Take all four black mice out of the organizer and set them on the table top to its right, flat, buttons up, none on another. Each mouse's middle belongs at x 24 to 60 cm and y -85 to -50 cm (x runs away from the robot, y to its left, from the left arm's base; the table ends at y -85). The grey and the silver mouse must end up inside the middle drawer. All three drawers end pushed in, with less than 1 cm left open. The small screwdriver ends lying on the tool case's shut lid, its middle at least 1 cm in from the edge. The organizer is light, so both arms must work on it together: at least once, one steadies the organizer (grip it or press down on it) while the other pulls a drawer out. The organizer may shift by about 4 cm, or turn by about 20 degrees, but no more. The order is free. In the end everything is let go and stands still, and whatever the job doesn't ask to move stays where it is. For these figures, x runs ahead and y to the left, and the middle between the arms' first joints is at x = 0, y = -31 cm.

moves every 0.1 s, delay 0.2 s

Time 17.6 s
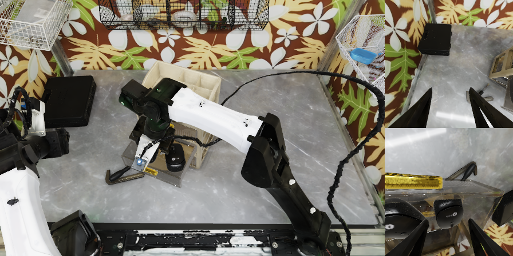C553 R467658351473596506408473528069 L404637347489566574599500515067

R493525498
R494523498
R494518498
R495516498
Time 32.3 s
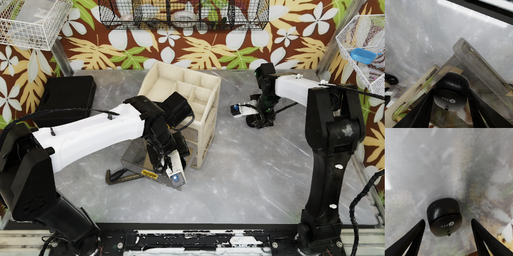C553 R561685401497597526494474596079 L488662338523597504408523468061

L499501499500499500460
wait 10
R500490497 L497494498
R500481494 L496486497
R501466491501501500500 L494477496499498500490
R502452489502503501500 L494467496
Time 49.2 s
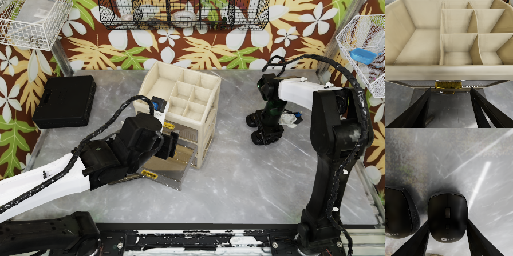C553 R563686380502600500517499401059 L480637354531551580593502463071

R501501495 L499496501
R502501495 L498497501
R501501495 L499497501
R501502495 L499497501
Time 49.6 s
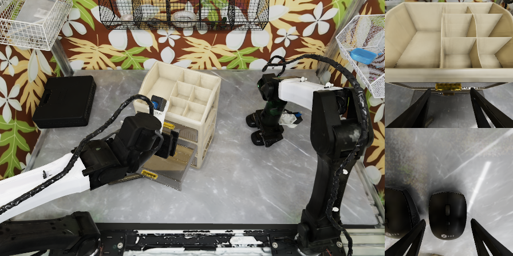C553 R563686380502600500516499401077 L481636355531550581593501464071

R502501495 L499497500
R502501496 L500498500
R501501496 L500498500
R501501497
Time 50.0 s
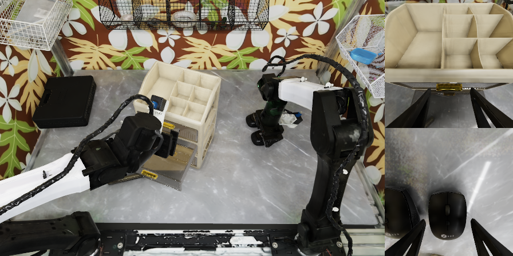C553 R563686380502600499516499401077 L480636355530549581593502464071

R501501498
R501501498
hold
hold
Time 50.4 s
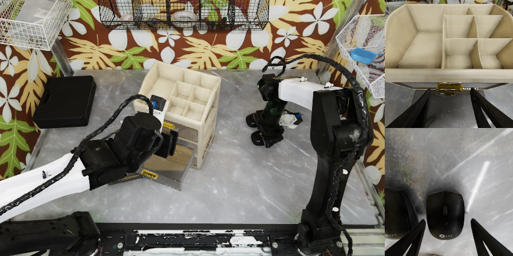C553 R563686379502600498516498401077 L480636355530549582593502464071

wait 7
L499500502
L499500505500501500500
L499500505
L502500503
L504501500499503500460
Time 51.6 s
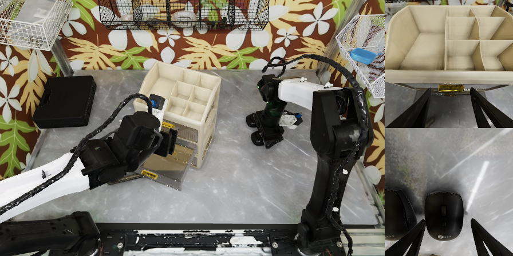C553 R563686379502600498516497401077 L479635356530549582594502465071

L504501500499503500460
L503501500499502500460
L501501501500501501460
L498502492498501501460
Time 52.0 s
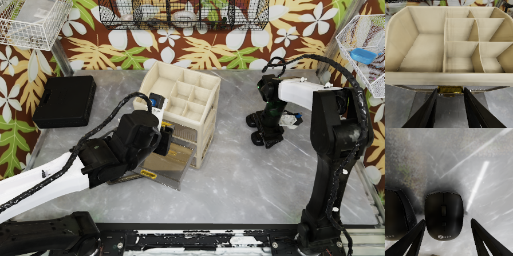C553 R563686379502600498516497401077 L480635356531549582593501464048

L494502483496501502460
L488502470493501503490
L483502460490500505490
L480503454489500505490
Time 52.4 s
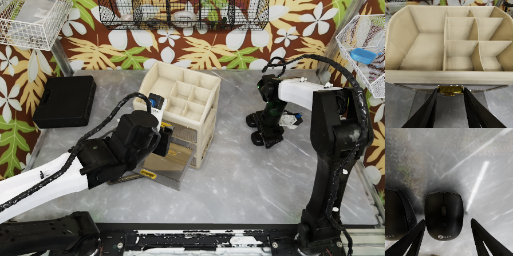C553 R563686379502600498516497401077 L479635355531550581593501464048

L480503453489500506490
L479503453489500506490
L478502454489500506490
L479503458489500506490
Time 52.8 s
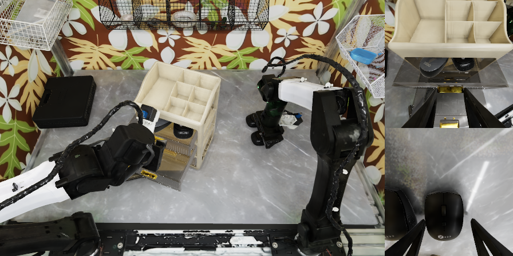C553 R563686379502600498516497401077 L474635342529558576593500464048

L479505463490500506490
L484506475492500505490
L489506485495500504490
L493504492497500503490
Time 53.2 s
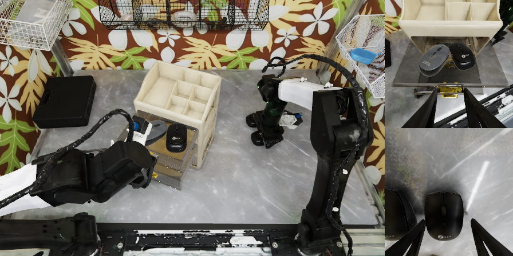C553 R563686379502600498516497401077 L470634331527565571593501464048

L494502494498500502490
L495501496
L495500497
L496500498
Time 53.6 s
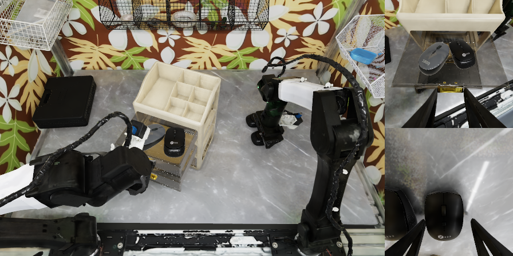C553 R563686379502600498516497401077 L469635328527567569593501464048

L496501498
L497501499
L497501500
hold
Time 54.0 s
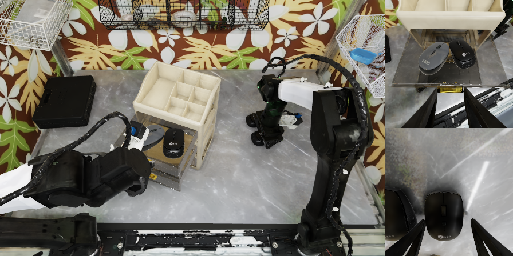C553 R563687379502600498516497401077 L469635328526568568593501463048

hold
hold
R500492500 L499501501500500501521
R500483501 L499501501500500501521
R500470501 L497496495501500501519
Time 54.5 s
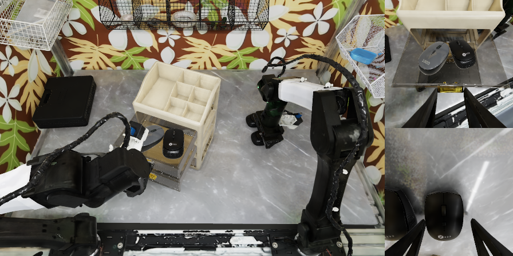C553 R563687379502600498516497401077 L468635327527568568593501463048

R500457502502499501500 L496493489
R504447498506487501500 L495483485498499501500
R508442491510476502500 L493476485495497501500
R513442485513464501500 L499472500489495501500
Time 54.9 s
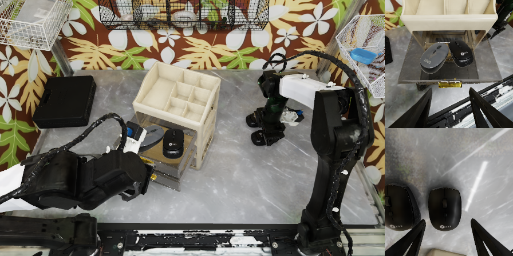C553 R563681379502600497517497402077 L468632325529568568592501460067

R517447483515457500500 L505476512483494502500
R517454480516452496500 L515486524478495501500
R516458482518450494500 L526494525475502499500
R514458484521449491500 L533504526474508497500
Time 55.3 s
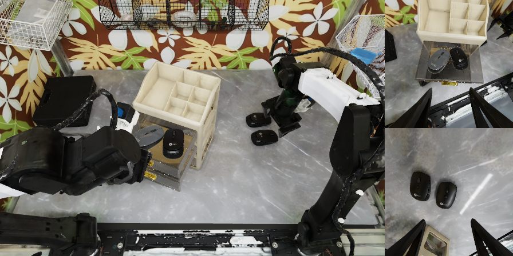C553 R567663375499599513545512412077 L467619327525572565595494469067

R514457487524449489500 L537508526474513494500
R513456490526450486500 L533509520478514493500
R512455492528451483500 L530509514482515492500
R511455493529453480500 L522505502488512493500
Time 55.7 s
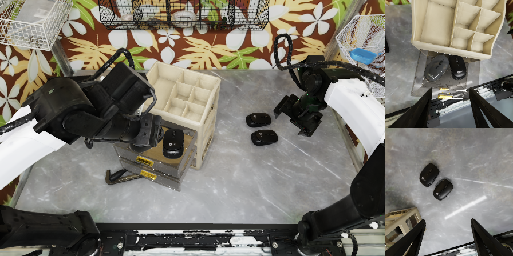C553 R572651367496595529580521444077 L473618340524585547596487475067

R511455493529454478500 L516503497493509494500
R509460496526460479500 L512504495495507496500
R506466499523466480500 L509505497496505498500
R501478504516476486500 L507504498497503498500
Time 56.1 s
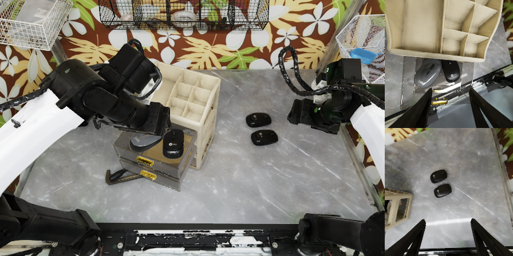C553 R578639361494586551598515486077 L477619343532588536593479469067

R498486507511484491500 L506504499497502498500
R498490510508491496500 L505504500
R498491510507494498500 L504504501
R499491509507496499500 L503503502
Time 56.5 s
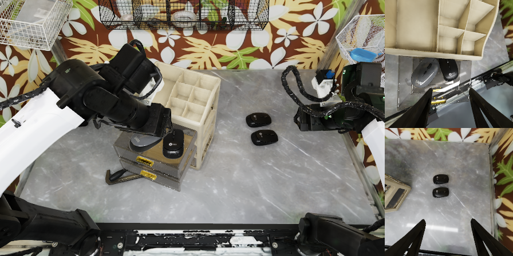C553 R579634359493581559600503509077 L478620342533588533592477467067

R499490509506497500500 L502502502
R499492508505498500500 L501502502
R499493505504499500500
R500495503
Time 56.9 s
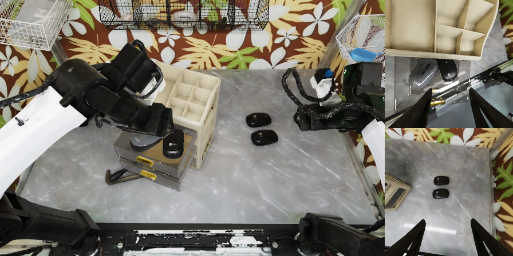C553 R579633360491579561599501512077 L479620342535588532591476467067

R500496502
R500498500
hold
hold
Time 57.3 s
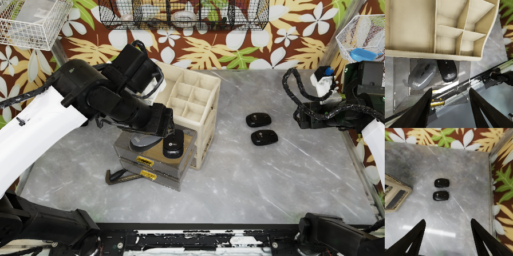C553 R579632362491577563599501513077 L479621343535588532591476467067

hold
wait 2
L504511501501500500505
L508522504501500501505
L512532505
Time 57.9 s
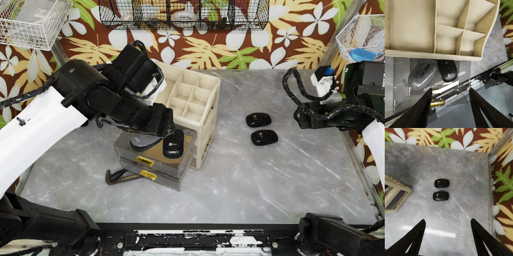C553 R579632362491577563599501513077 L479621343534588532591476467068

L515529508503500498500
L514518508504500497500
L512512507505499496500
L511508505505499496500
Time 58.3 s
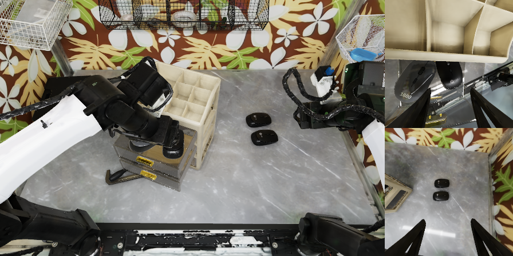C553 R579632362491577563599501513077 L481634343531590529592479467071

L508507502504499497500
L506505501504499497500
L506503501504498497500
L505504500503498497500
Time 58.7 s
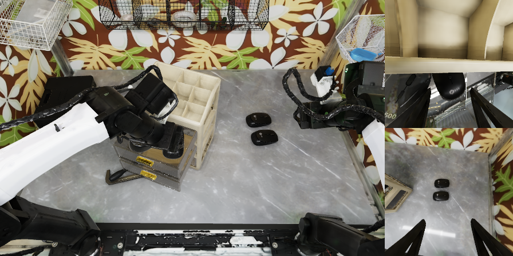C553 R579632362491577563599501513077 L484639344533590530591478466071

L504501500503498498500
L503500501503498498500
L503500500503498498500
L502502499502498498500
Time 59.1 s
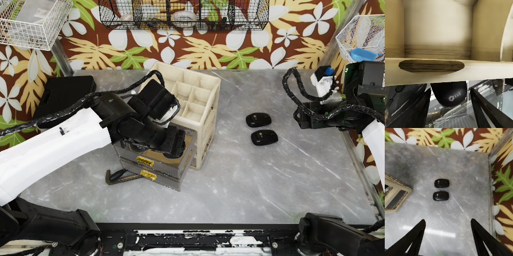C553 R579632362491577563599501513077 L485643344533589531591478465071

L501503499502498498500
L501502498
L501502498
L500502497
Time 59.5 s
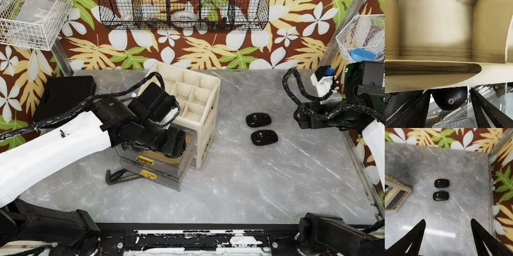C553 R579632362491577563599501513077 L485643345534588533591477465071

L500502496
L500502496
L499502496
L499502496
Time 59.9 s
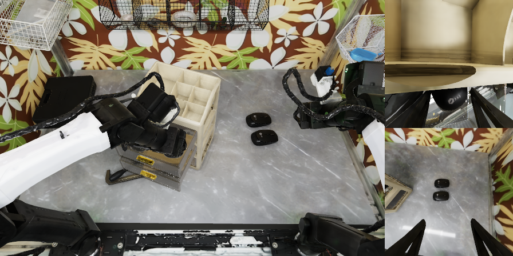C553 R579632361491577563599501513077 L486643345535587534591477465072

L499502496
L499502496
L499502497
L498502497
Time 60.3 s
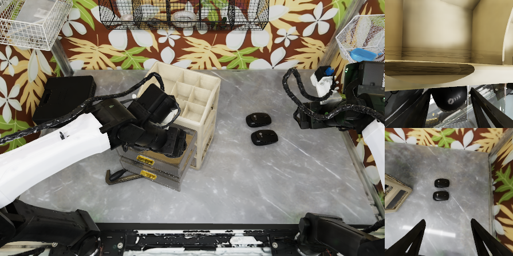C553 R579632361491577563599501513077 L486643345534587535591477466072

L498502497
L498502497
L499502498
L499502498
L499502498
L499502498
L499502498
L499502499
L499501499
hold
L500501499499501500460
L500501500500501500460
L500500500500501500460
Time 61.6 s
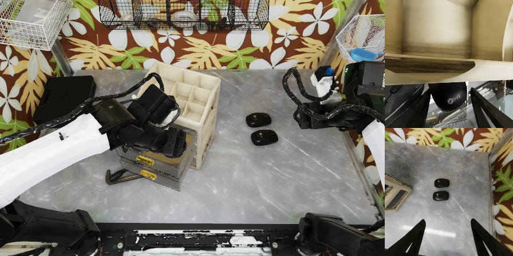C553 R579632361491577563599501513077 L485643344534587534592477467067

L501500501500500500460
L501500500500500500460
hold
L500493501502500499490
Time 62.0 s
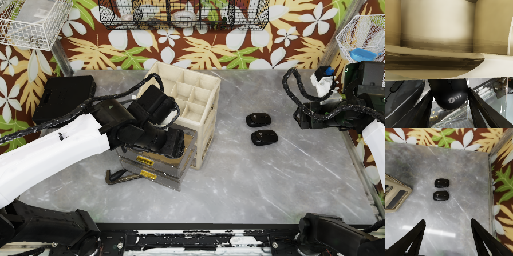C553 R579632361491577563599501513077 L485644344534588534592477467062

L500486501503500499490
L499477497506500498490
L497468493508500497490
L495460489511500495490
L494452488514498493490
L495442494516497491490
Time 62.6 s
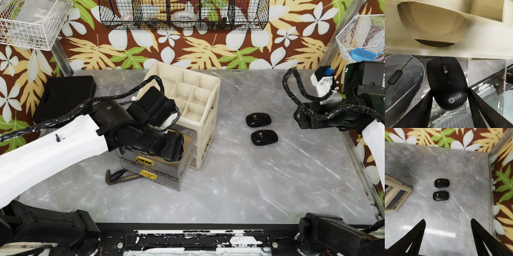C553 R579632361491577563599501513077 L485643340533589531591479464062

L496438500517496491490
L505438503518496492490
L514439503519498492490
L535452494517500493490
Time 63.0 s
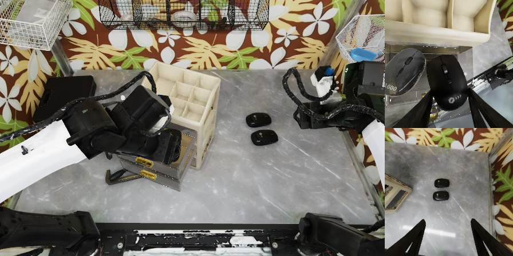C553 R579632361491577563599501513077 L484631335538585538589478460062

L550467489514500494490
L561488486509499494490
L563499488506495493490
L560508496504491489490
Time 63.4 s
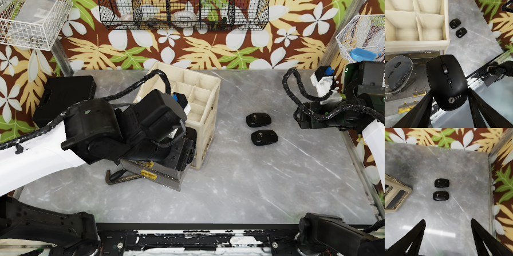C553 R579632361491577563599501513077 L495624327541582540585482450062

L560512500503488486490
L555523505501487484490
L550534507500486486490
L544542510499486487490
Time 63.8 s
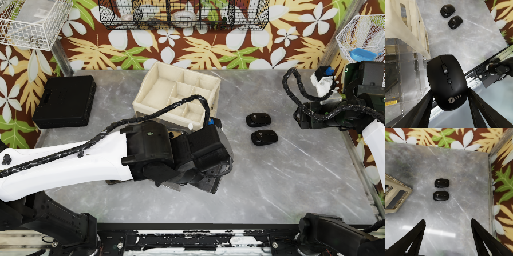C553 R579632361491577563599501513077 L511635320537585538586484451062

L543543511499486486490
L539543512499487486490
L537544512499488486490
L534538512500490486490
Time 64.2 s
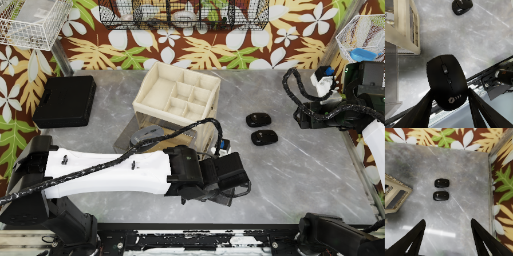C553 R579632361491577563599501513077 L518657320531588536591483462062

L532533512501491487490
L528522512502493488490
L526515513503495489490
L522508513504496490490
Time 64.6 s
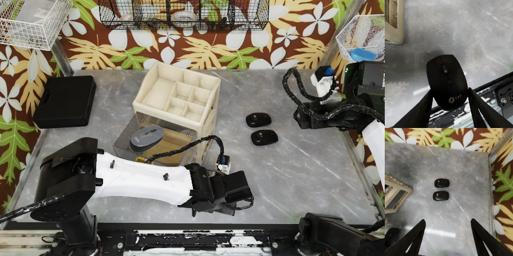C553 R579632361491577563599501513077 L521677320528590533593482469062

L520505513504496492490
L518501512504496493490
L517499512504497493490
L515498512504497494490
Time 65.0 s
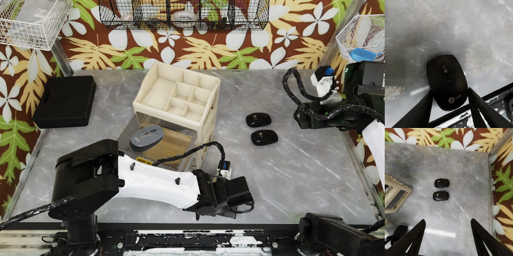C553 R579632361491577563599501513077 L523684320528590532594482471062

L513500511504497495490
L511500510504497496490
L510500510504497497490
L508497509504497497520
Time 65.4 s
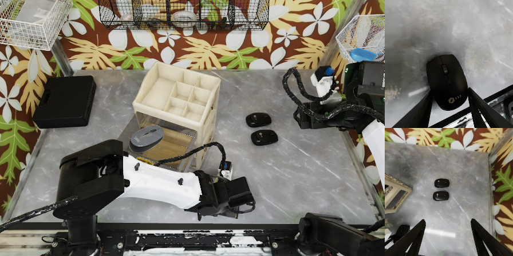C553 R579632361491577563599501513077 L525685320530590533594479471062

L506495508504498498520
L506495508504498498518
L504496508504498498500
L504496508504498498500
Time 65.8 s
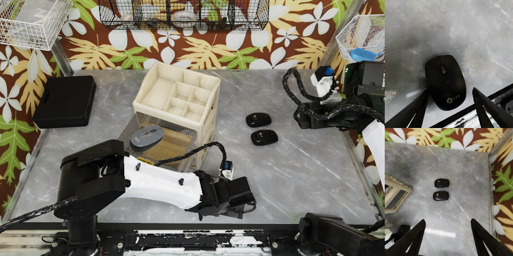C553 R579632361491577563599501513077 L526685321531589533593478472080

L503496507504498499500
L503497507504498499500
L503497508504498499500
L503497507504498499500
L503497507503498499500
L504496506503498498500
L504496504
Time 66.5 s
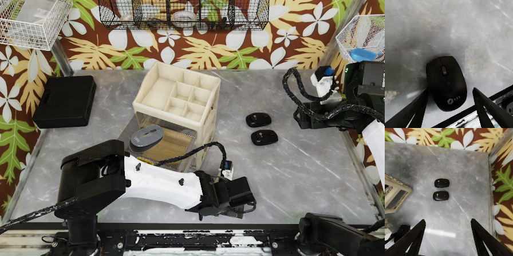C553 R579632361491577563599501513077 L525685321530589534594479472080

L505496503
L505496502
L505496501
L505496501
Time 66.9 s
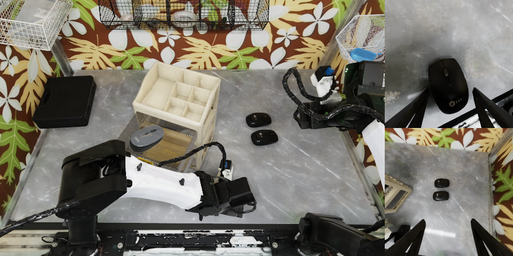C553 R579632361491577563599501513077 L525685322529588536594480472080

L504497500
L503497500
L502498500
hold
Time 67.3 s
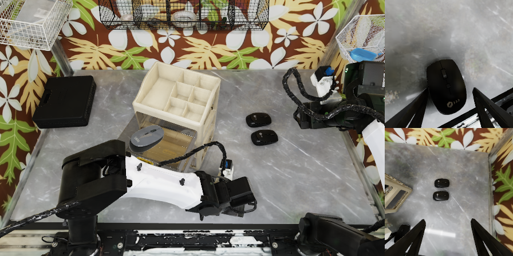C553 R579632361491577563599501513077 L526685322531588537594479473080

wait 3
L497492496
L493484493
L489471488
L486459485
R494505497497501501500 L486443486504506501500
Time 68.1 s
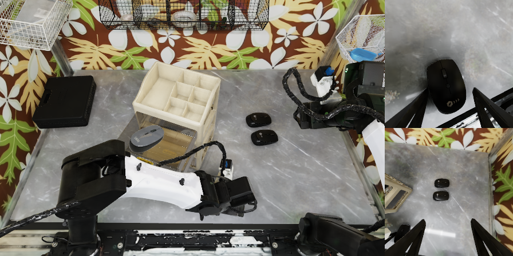C553 R579632361491577563599501513077 L525684322530588537594479473080

R488510493494501501500 L486435491508510504500
R475521485487502502500 L483429497512515508500
R466531477481503503500 L479427499515518511500
R459542469476504502500 L471429503517520514505
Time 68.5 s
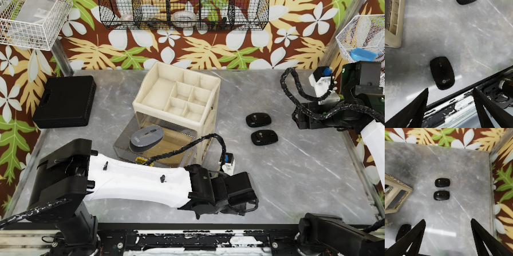C553 R577633361490578562599502513077 L525666319535586538592477468080

R458550463472506500500 L465431505518521516505
R457555459471507498500 L457435511518520517505
R459556456471508496500 L451438515517519517500
R461554455473509494500 L443446520516517516500
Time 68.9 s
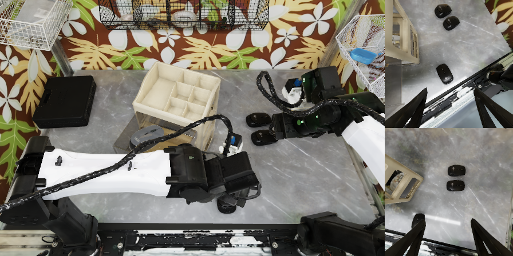C553 R560641353486588545598507517077 L522642320537581545586488451085

R462551455475509493500 L436452526514514516500
R463550455478510492500 L431463529511511514505
R463548455480510492500 L430469529509508513505
R467545457483511492500 L429480528505505510500
